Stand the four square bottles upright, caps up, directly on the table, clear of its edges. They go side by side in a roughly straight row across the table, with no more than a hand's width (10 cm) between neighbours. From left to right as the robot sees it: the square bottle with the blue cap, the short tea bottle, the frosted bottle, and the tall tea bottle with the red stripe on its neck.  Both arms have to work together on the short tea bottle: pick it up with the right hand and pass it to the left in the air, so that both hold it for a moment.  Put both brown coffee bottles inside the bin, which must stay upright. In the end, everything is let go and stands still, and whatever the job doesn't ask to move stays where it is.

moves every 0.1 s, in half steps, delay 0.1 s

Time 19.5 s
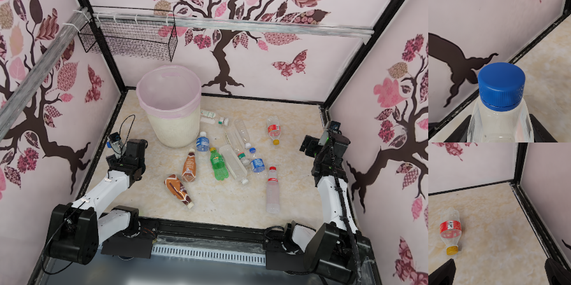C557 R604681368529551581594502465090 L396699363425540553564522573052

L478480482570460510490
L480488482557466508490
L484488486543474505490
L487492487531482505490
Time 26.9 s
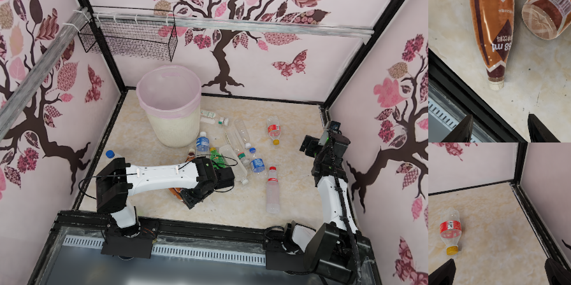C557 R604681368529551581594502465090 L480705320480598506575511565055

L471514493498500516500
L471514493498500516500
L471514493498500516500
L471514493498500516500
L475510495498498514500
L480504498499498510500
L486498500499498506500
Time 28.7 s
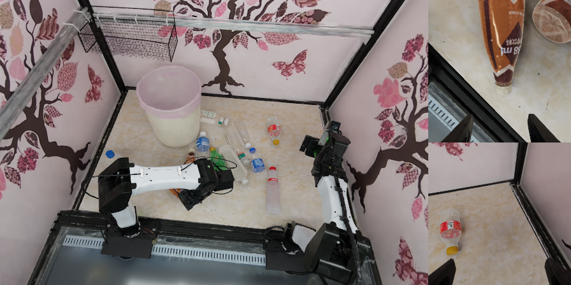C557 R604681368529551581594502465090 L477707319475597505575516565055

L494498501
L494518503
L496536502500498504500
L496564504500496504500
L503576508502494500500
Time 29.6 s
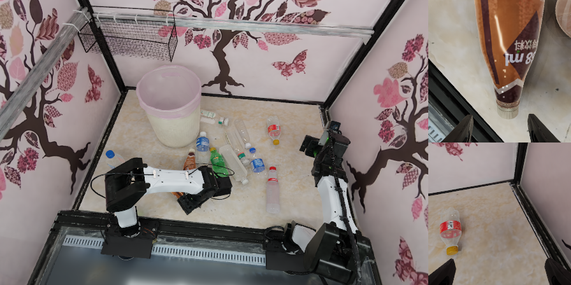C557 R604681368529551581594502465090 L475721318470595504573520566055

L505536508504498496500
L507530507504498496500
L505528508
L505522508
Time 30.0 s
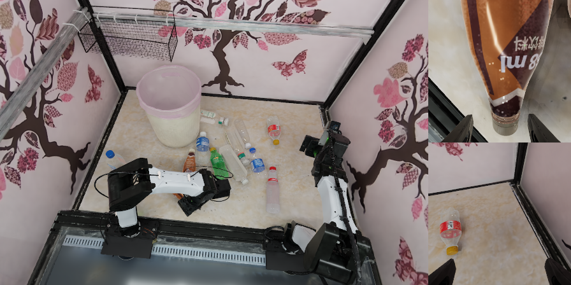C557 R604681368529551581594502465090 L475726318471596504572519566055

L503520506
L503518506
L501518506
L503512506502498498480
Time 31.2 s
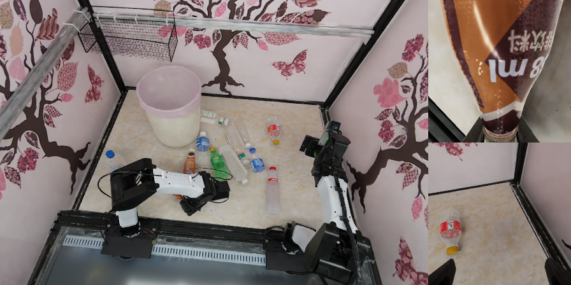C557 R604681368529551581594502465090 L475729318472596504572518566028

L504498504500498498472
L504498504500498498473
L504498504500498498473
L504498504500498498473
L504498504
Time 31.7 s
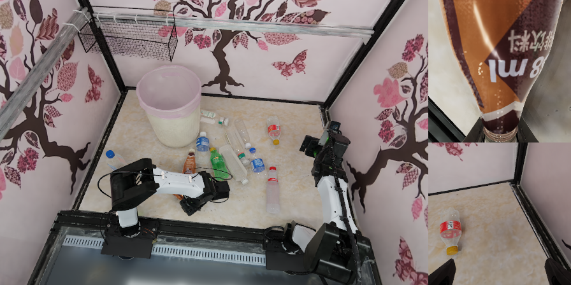C557 R604681368529551581594502465090 L475729318472596504572518567027

L504498502
L506498501
L506498501
L506498501
L506498501
L506498501
L504498502
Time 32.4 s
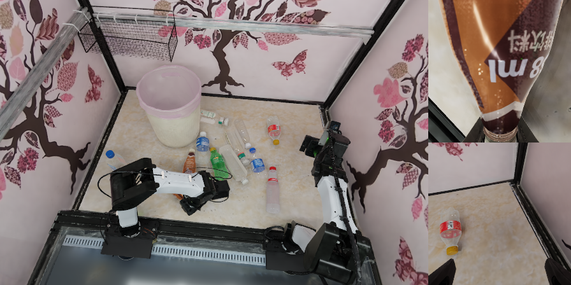C557 R604681368529551581594502465090 L475729318472596504572518567027

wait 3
L491484505
L481470512
L456436523
L435406529
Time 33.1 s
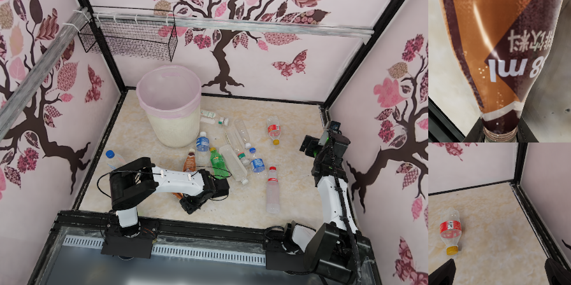C557 R604681368529551581594502465090 L474727320473596503570518569027

L414374538504504502490
L398360544505508506490
L401350551511508505490
L406344559514508502490
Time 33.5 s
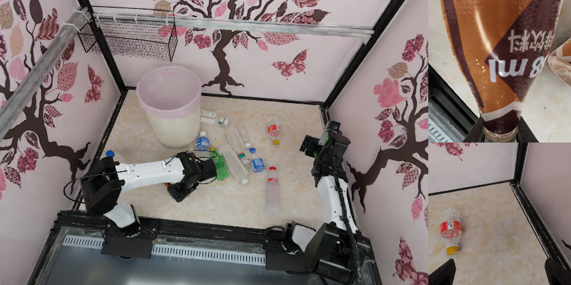C557 R604681368529551581594502465090 L463706329479598505568511572027

L423342565522506498490
L435342570527504493490
L454344576535502490490
L469348580541500485490
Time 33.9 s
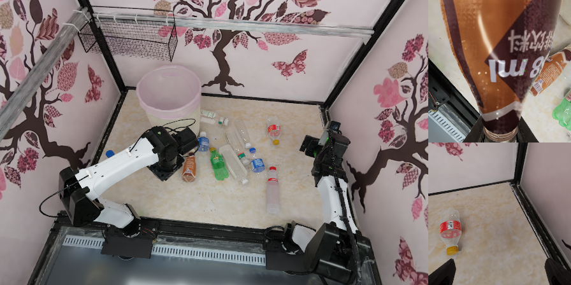C557 R604681368529551581594502465090 L455681341488598517565495576027

L484352588544498481490
L495356597546496479490
L513370615544496475490
L529386630539496473490
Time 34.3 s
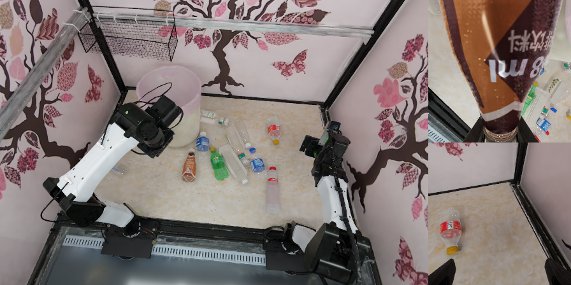C557 R604681368529551581594502465090 L454656356500592538558469576027

L547416648532498466490
L566434660527502457490
L573466669518500448490
L578486674511500440490
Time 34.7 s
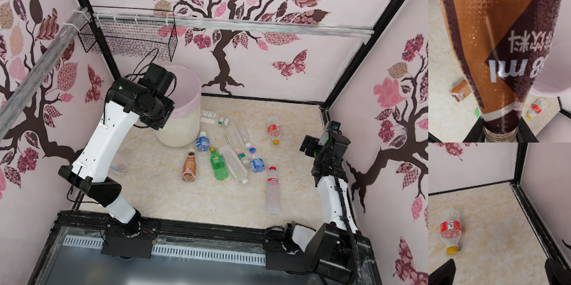C557 R604681368529551581594502465090 L459648379512588546546454576027

L570522661499494438490
L565544650489490435490
L558574622475484436490
L554590609469478441490
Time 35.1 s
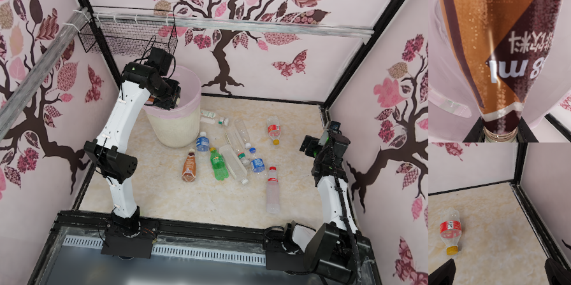C557 R604681368529551581594502465090 L464661402530588537526455586027

L553604583466476451490
L552610567466476462490
L544602549473478473490
L532600537476480483490
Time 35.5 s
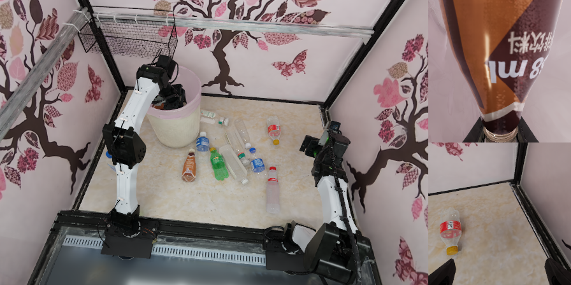C557 R604681368529551581594502465090 L469683411540590519507476597027

L521574528485484490490
L515558525489488493490
L512536521497492494490
L510522519499496494490
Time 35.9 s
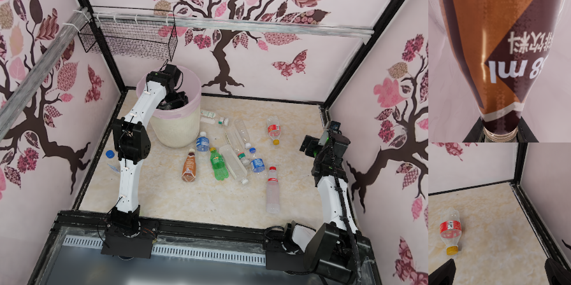C557 R604681368529551581594502465090 L470695413540591512499487599027

L510508515504498496490
L510502515506500495490
L510498515506500495490
L510496515508500495490
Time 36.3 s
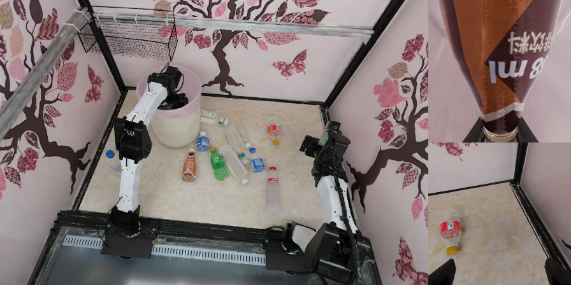C557 R604681368529551581594502465090 L470696413539591512498488599027

L510496515508500495490
L510496515508500495490
L510496513508500495490
L510496513508500495490
L509498509506502495490
L507496507
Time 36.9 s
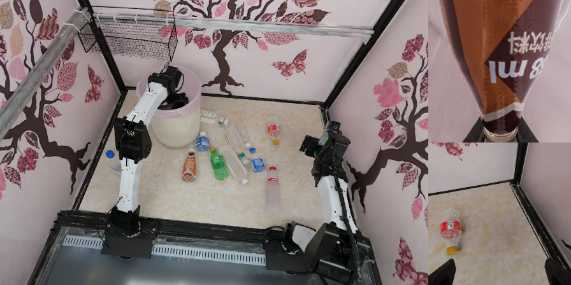C557 R604681368529551581594502465090 L470696414540591513497487599027

L507496505
L507496505
L507496505
L507496505
L507496505
L507496505
L507496505
L505496506
L504498504
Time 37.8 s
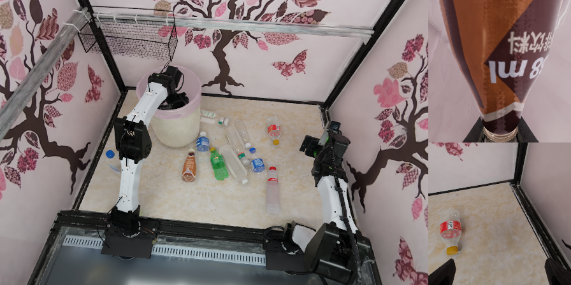C557 R604681368529551581594502465090 L470696414541590513498486599027

L504496504
L504498504
L504498504
L504498504
L504498504
L504498504
L503512506500500500490
L499528508498498502490
L497542510496498504490
L495556513495496507490
L493552511495496507490
L493542509497496506490
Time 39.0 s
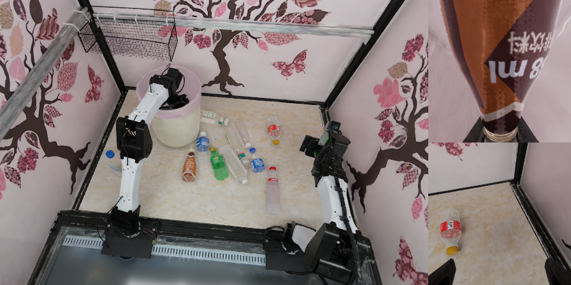C557 R604681368529551581594502465090 L470702415539591511497489599027

L495524507498498504516
L495514507500498504516
L497510506500498502514
L497510506
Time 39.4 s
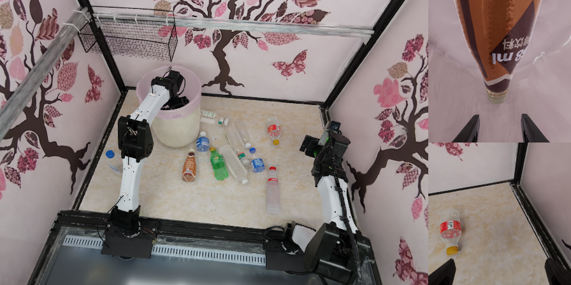C557 R604681368529551581594502465090 L470704415538592510497490599042

L497510506
L497510506
L494478503509504505500
L492446499517510506500
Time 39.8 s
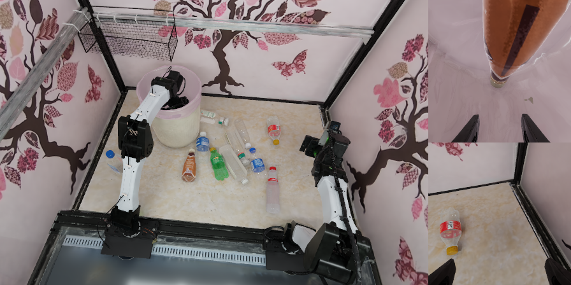C557 R604681368529551581594502465090 L470704415538592510496491599042

L485396496532522513500
L481344492548532517500
L478290484564540519500
L475264475573544522500
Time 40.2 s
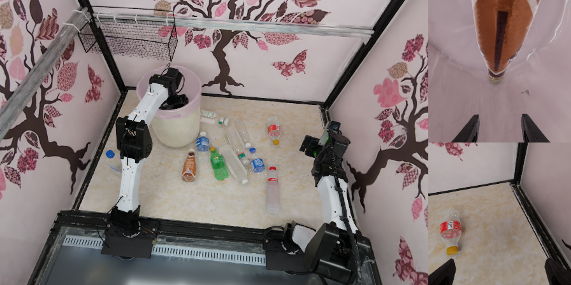C557 R604681368529551581594502465090 L467692415534592518508478597042

L474272449572546528500
L480296428566546535500
L489332401559548540500
L493354386555548544500
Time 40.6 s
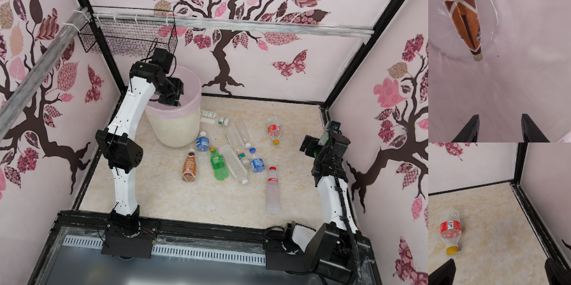C557 R604681368529551581594502465090 L465659406531586541532450580042

L498400377545546545500
L501434379537544546500
L507496384528544549510
L510536392522544554510
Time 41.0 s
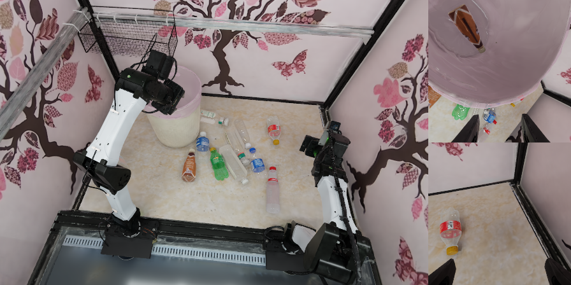C557 R604681368529551581594502465090 L467648383526584548560447560046

L513580402520546556515
L515596416524548554510
L512608428528548551514
L513610436529548547509
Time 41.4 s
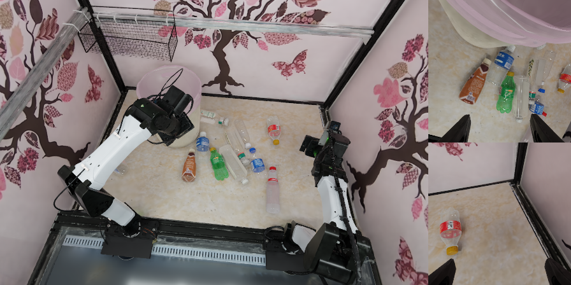C557 R604681368529551581594502465090 L470669362512591541587471540065

L516608444531548543513
L516610448532548539509
L513602458532544531514
L512594466531540525509
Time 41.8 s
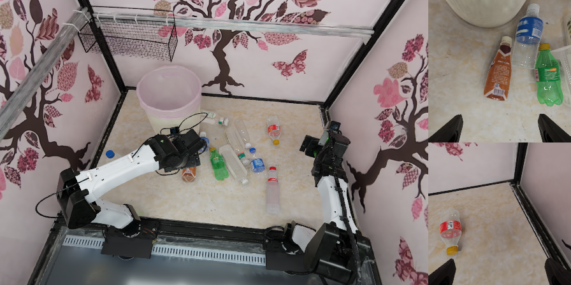C557 R604681368529551581594502465090 L471694347501591542599494511082

L513570492528528513505
L515552512525520505500
L517524526522510498500
L515510528520506498500
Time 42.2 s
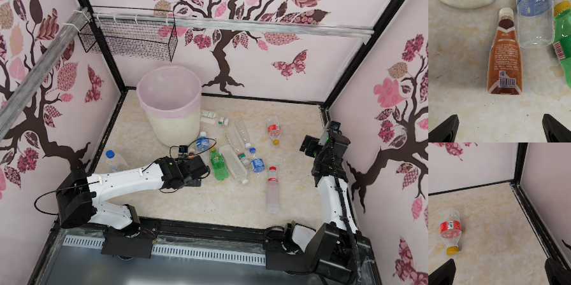C557 R604681368529551581594502465090 L471707343500588547600501498086

L513500525518504498500
L506496519514502500500
L502496516512502501500
L502496514510502501500
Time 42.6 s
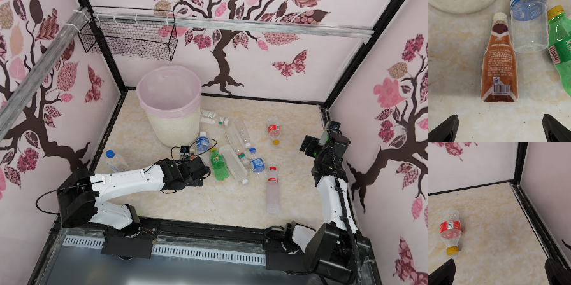C557 R604681368529551581594502465090 L473707344503587549600499497086

L499496512510500503500
L497496512510500503500
L497496512510500503500
L497496512510500503500
L497496512510500503500
L497496510510500503500
L497496510510500503500
L497496510510500503500
L497496512508500503500
L497496510508500503500
